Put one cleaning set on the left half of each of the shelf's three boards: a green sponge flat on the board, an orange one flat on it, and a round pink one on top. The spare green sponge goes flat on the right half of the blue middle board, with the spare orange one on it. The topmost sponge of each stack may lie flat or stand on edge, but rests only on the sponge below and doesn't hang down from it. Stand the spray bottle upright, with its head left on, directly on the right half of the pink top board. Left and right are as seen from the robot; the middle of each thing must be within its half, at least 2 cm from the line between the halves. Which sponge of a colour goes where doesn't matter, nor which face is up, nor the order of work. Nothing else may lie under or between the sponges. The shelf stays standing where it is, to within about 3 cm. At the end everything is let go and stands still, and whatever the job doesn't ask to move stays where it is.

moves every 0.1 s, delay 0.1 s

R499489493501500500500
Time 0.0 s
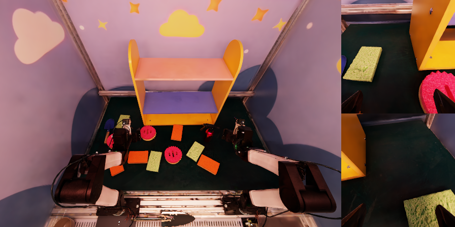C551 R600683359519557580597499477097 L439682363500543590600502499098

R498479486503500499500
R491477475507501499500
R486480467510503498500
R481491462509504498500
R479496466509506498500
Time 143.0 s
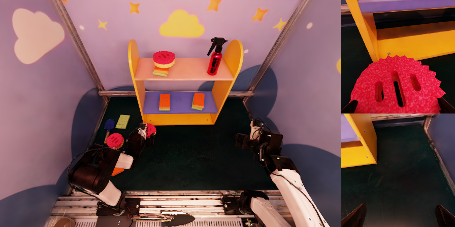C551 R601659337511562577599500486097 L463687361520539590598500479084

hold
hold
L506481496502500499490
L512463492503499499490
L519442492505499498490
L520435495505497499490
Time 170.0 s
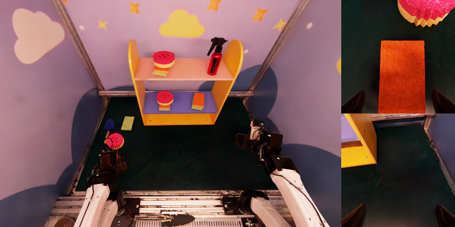C551 R601659337511562577599500486097 L422695307471585545586503551093

L498504515505503500500
L499503512504502499500
L500503511503503499500
L500504510503503499500
L499505509502502499500
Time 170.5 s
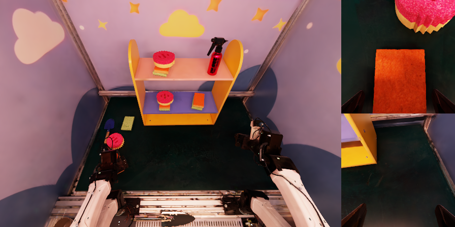C551 R601659337511562577599500486097 L421698311471583547586502551093

L500504508502502499500
L501500507502503499500
L501498506503503499500
L502498504502502499500
L502498503
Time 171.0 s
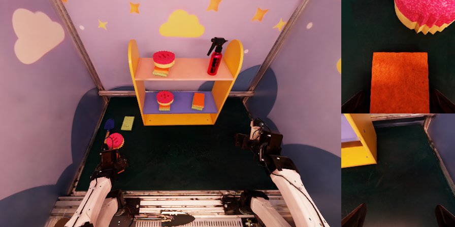C551 R601659337511562577599500486097 L420700312471584547586502551093

L502499502
L502499502
L502499501
hold
hold
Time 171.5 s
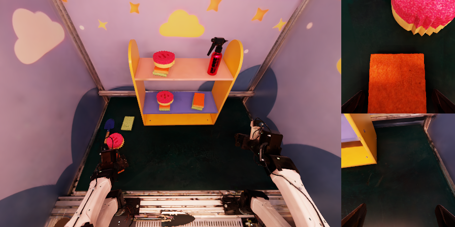C551 R601659337511562577599500486097 L421699313472583548587500549093

hold
hold
L500501499499500500460
L500501500500500500460
L500501500500500500460
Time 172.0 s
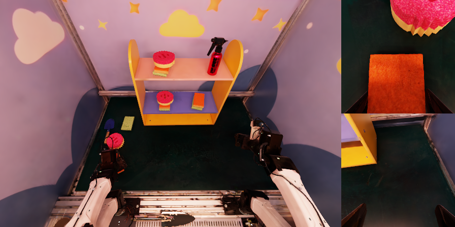C551 R601659337511562577599500486097 L421699313473583549587500549065

L500501499499500500460
L500500500500500500460
L500500500500500500460
L500500500500500500460
L500491500
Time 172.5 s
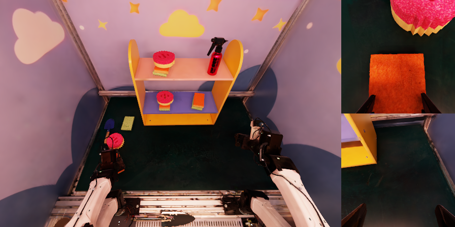C551 R601659337511562577599500486097 L421699313473583548587500549055

L500482501
L503469504500502500490
L505459508500504500490
L505469506500504500490
L505484500498503500490
L504498495496502500490
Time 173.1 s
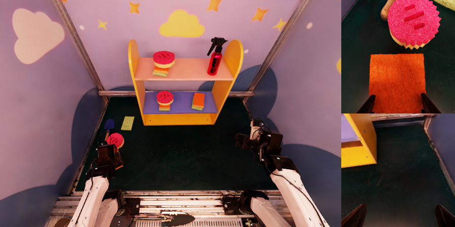C551 R601659337511562577599500486097 L421689316473582551588499548055

L503498496497501500490
L501496499
L501495500
L500494502
L500494502
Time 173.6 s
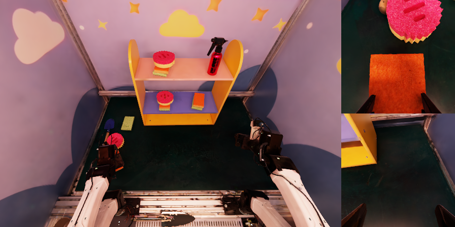C551 R601659337511562577599500486097 L422690314474584548589501547055

L499496502
hold
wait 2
L503486513500504500490
L507473527501508500490
L508470540501510500490
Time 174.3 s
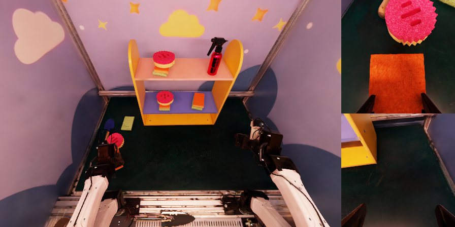C551 R601659337511562577599500486097 L422686317474583550589500545055

L508479542500511500490
L508488541499511499490
L507493530501509499490
L506491536504510499490
L505493541504511499490
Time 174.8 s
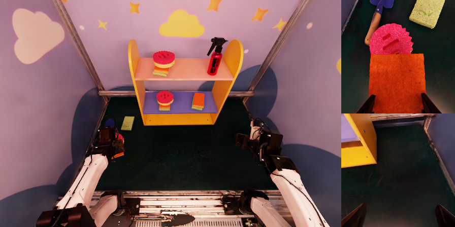C551 R601659337511562577599500486097 L423679331479584549593502536055

L505494549503512499490
L504493540504509499490
L504494540505509499490
L503496542504509498490
L503498549503511498490
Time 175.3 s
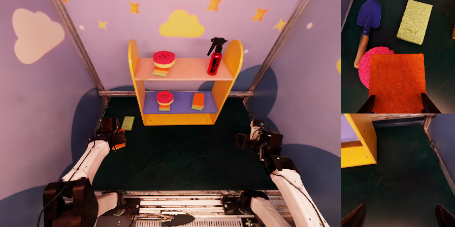C551 R601659337511562577599500486097 L424677345484584551597502526055

L503498540503509498490
L503499539504509499490
L502501540504509499490
L501503548503510499490
L501503538503509498490
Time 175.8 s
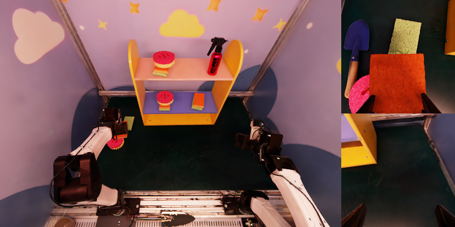C551 R601659337511562577599500486097 L425678361489585552599502516055

L500505537503509498490
L499508538503509498490
L499512545503510498490
L500511535503508498490
L500514527503507499490
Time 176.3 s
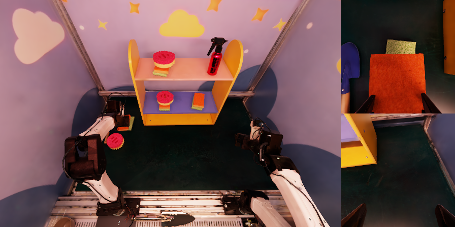C551 R601659337511562577599500486097 L424682376495585553600502507055

L500515522503506499490
L499516523503506498490
L499516521503506498490
L498512518504505498490
L499507514504504498490
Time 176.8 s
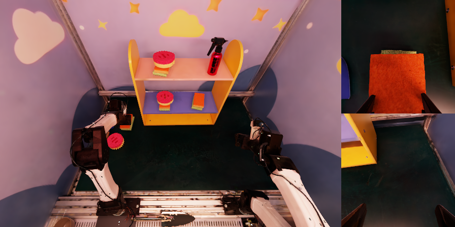C551 R601659337511562577599500486097 L425688383498585553600502501055

L499506512504503498490
L499507510504502498490
L499509509503502498490
L499511507503502498490
L499513506502502498490
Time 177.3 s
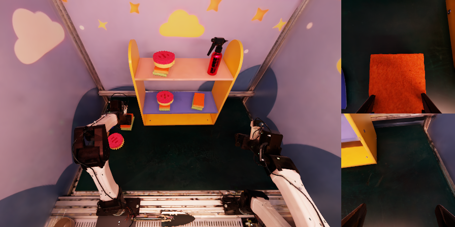C551 R601659337511562577599500486097 L424690385499584554600502499055

L499512505502502498490
L499511503
L499509502
L499507502
L499508501
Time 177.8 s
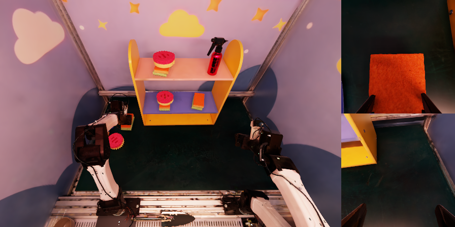C551 R601659337511562577599500486097 L424692386499584555600502499055

L500508501
L500508500
L501506498
L501504498
L501502498
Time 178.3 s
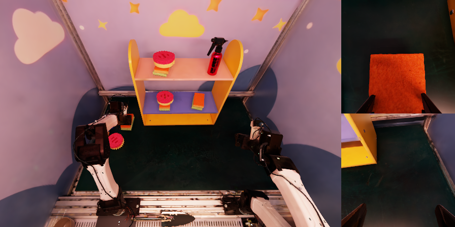C551 R601659337511562577599500486097 L424693387501583556600500498055

hold
hold
hold
hold
hold
L500500500500499500539
